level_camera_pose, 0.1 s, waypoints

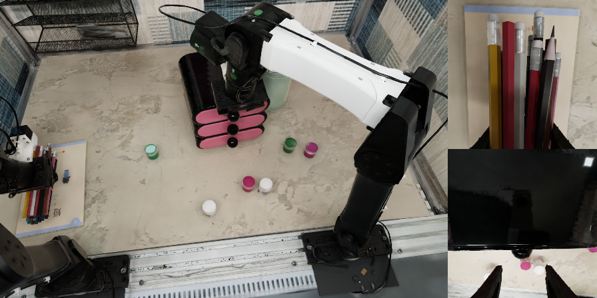R 26 517 413, -4 97 22, 97 -1 24, 48. L -445 652 300, -5 95 32, 98 -2 21, 45. Camera 714, 0 86 51, 100 0 0
R506629353496597522597499524048 L389663325495595532598498521045

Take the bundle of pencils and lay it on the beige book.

R506639355496597522597499524048 L388671326494594532598499521000
